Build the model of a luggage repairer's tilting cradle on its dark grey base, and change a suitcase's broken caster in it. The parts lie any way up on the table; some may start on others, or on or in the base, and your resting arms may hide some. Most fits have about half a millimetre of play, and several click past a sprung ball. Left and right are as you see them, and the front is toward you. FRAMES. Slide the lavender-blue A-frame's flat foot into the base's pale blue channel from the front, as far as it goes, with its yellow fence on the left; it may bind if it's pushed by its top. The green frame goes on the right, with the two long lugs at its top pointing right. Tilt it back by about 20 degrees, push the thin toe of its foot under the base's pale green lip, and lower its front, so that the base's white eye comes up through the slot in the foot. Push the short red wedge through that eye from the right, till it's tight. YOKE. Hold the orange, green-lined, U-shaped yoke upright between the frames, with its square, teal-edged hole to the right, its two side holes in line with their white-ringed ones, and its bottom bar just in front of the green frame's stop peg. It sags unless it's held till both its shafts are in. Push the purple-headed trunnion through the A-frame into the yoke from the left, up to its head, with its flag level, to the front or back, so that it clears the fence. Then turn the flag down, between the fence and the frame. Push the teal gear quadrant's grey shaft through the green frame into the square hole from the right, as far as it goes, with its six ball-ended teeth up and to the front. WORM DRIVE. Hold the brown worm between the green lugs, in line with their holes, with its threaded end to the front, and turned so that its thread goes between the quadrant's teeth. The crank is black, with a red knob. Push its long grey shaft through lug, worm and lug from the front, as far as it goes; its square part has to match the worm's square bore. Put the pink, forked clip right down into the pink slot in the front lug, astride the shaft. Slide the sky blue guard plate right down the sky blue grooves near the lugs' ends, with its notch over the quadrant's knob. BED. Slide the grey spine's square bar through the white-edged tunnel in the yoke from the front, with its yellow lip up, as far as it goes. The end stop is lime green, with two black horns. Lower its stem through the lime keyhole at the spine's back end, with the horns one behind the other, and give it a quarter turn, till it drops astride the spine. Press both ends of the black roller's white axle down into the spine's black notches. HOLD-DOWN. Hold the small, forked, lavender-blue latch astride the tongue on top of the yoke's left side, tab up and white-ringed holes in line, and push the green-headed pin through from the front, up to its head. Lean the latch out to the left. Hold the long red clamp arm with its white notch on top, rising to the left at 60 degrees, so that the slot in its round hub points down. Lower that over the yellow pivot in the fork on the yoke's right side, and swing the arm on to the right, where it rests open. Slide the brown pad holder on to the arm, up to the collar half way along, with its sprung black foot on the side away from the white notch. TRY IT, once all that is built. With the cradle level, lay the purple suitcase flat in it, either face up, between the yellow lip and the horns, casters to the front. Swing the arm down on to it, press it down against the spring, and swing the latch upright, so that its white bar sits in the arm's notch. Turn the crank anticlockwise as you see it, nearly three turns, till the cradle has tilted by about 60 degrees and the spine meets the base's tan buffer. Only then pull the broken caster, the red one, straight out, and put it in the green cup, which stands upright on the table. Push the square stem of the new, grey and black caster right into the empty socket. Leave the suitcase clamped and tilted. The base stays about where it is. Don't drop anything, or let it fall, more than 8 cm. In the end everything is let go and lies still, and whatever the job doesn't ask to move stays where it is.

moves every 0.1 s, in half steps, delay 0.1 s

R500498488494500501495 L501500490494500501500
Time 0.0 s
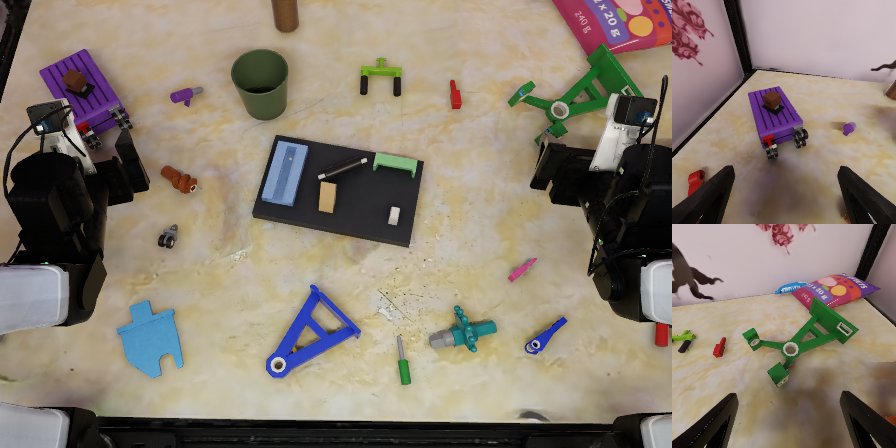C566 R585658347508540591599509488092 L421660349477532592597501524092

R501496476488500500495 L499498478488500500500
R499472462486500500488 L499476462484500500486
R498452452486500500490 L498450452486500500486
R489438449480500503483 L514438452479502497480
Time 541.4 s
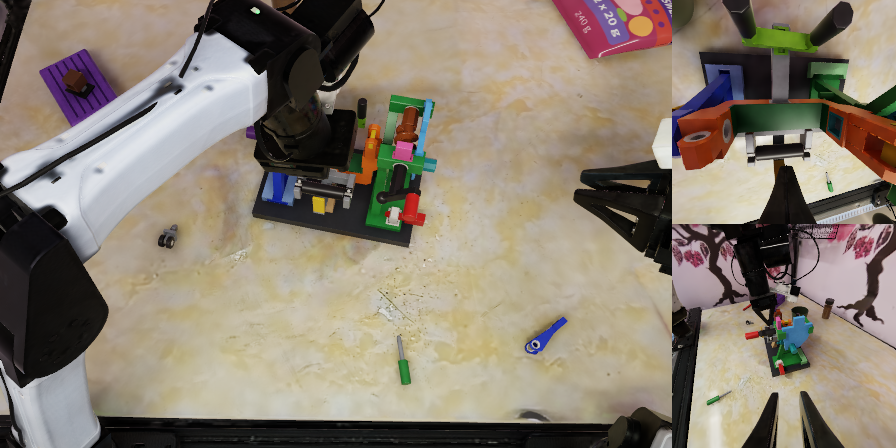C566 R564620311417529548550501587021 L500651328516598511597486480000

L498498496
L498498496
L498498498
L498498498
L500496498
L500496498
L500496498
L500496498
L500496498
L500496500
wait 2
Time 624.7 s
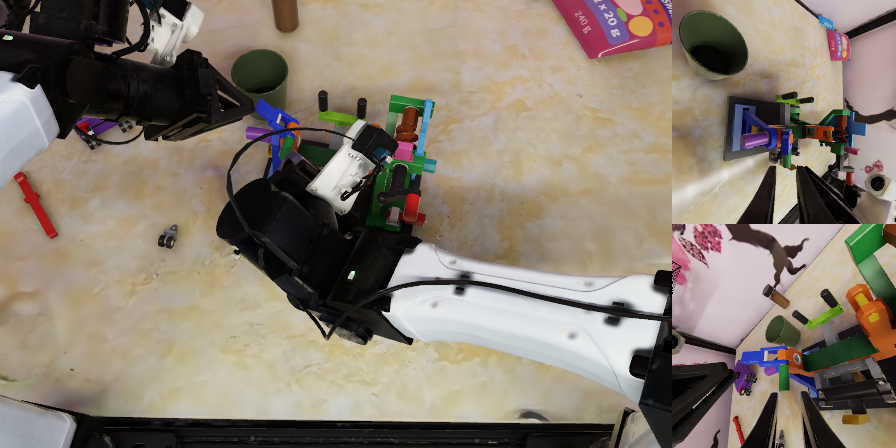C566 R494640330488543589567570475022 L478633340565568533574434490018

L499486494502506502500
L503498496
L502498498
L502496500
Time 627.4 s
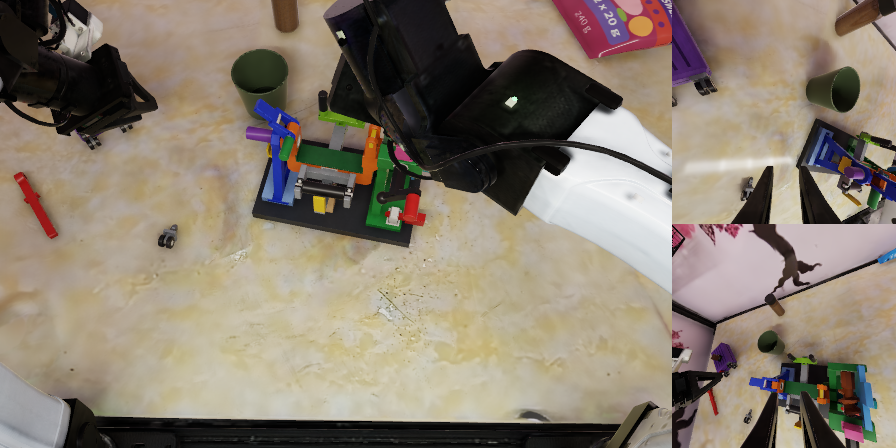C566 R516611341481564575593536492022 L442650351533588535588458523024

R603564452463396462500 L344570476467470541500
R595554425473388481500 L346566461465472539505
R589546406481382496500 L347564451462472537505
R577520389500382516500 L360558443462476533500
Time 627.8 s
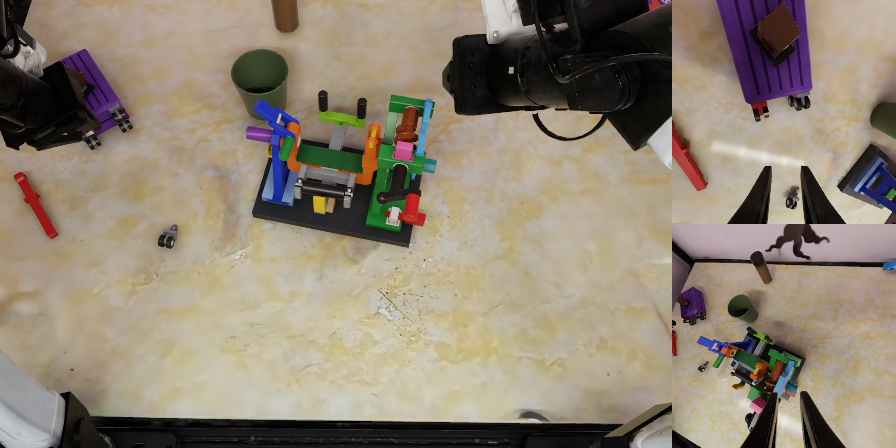C566 R538616339469578554595519526022 L419660350514596526587476542027

R566498385518384532500 L371552440464478531500
R552476388544396543500 L394542441467484526500
R541456398563408550500 L408534443469486522500
R527476416571428549500 L430526455474490517500
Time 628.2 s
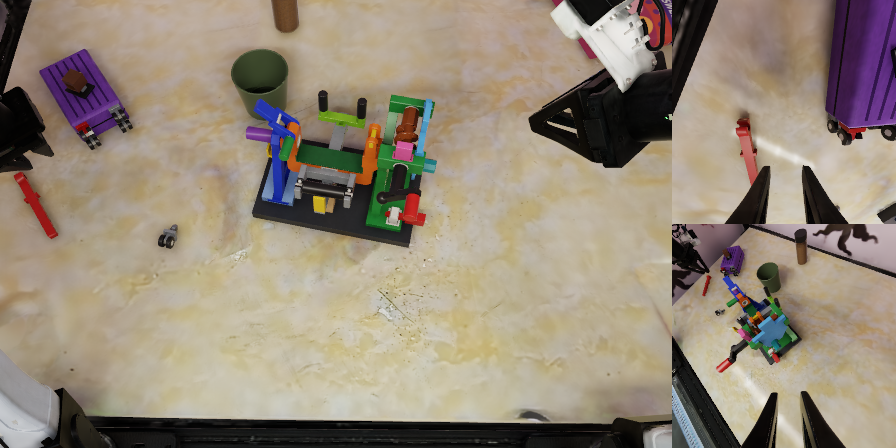C566 R556615327442570543573520566022 L401668344500599513584492554029

R520498433573446547500 L445520461477492513500
R509526444560462541500 L465514466483494510500
R507530459553476536500 L478508471487496508500
R502524469540486529500 L485506474489498505500
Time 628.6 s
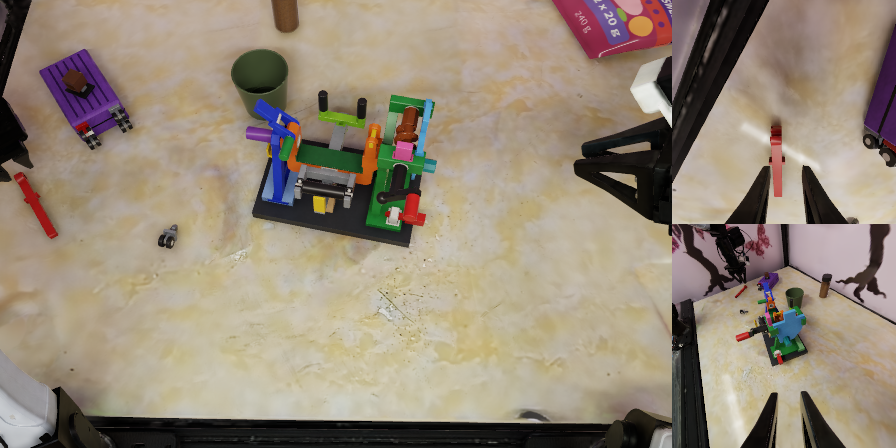C566 R563617316424546545554508583022 L394670342496600508582499558029

R501522474527492525500 L487506475489498505500
R496508482517494520500 L489506475489498505500
R495500489510494519500 L489506475489498505500
R491496493504496518500 L489506479491498505500
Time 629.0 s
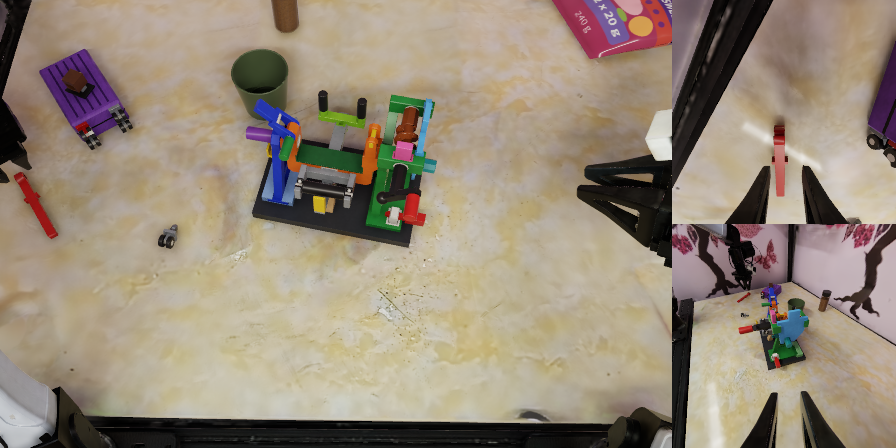C566 R565621313420535549552499586022 L393670341495600507582500558029

R491498493500496516500 L494506483492498503500
R493502493496498517500 L496504488
R493502491494498517500 L501504494
R493502493494498515500 L501504496
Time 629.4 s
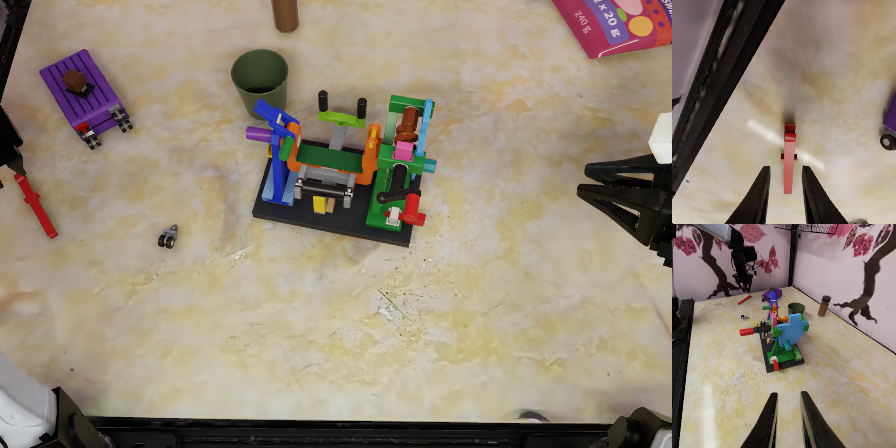C566 R564620313419532549551497586022 L392670339493600503581504558029

R495502495495498511500 L502504498
R498502498495500507500 L502504500
hold
hold
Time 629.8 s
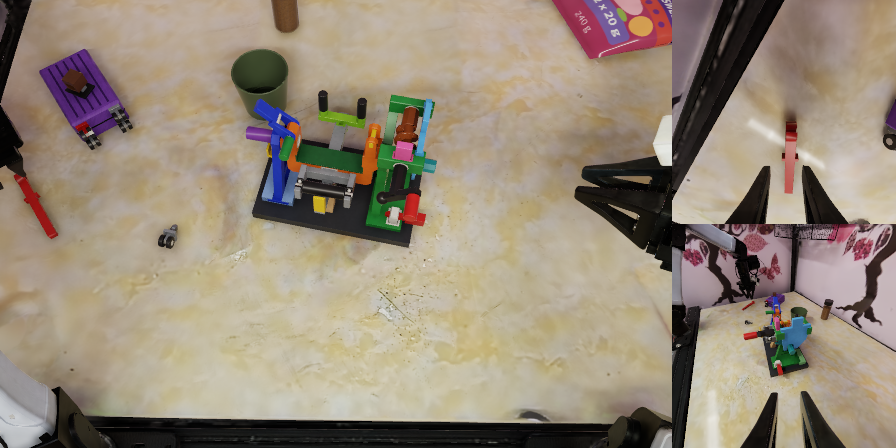C566 R564620312417529548550500587022 L392671339493600503581504558029

hold
hold
hold
L505508507504500501500
L510516513506502501500
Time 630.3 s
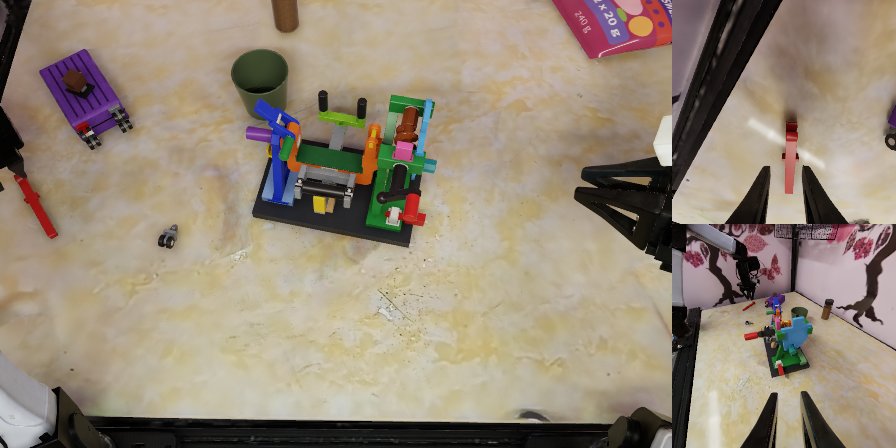C566 R564620312417529548550501587022 L392671338493600502581504558029

L510522513506502501500
L506520515506502501500
L504520516506502501500
L504518514506502501500
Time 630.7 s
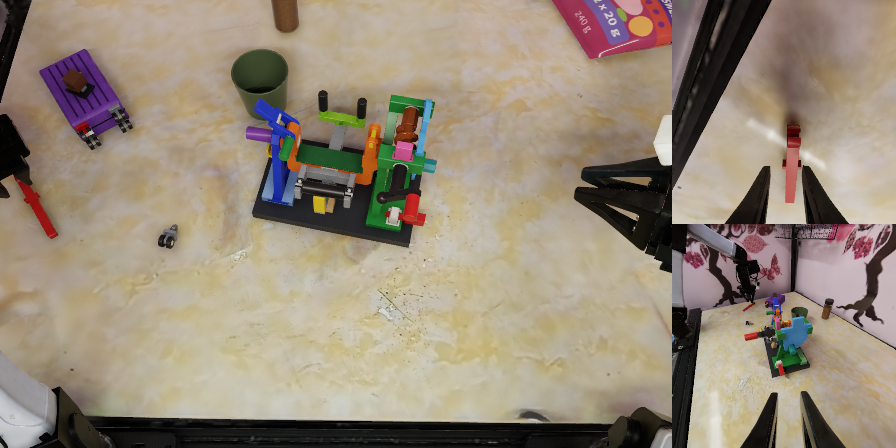C566 R564620312417529548550502586022 L392675337493600502581504558029

L506516513
L505514511
L505514511
L505514509502502500500
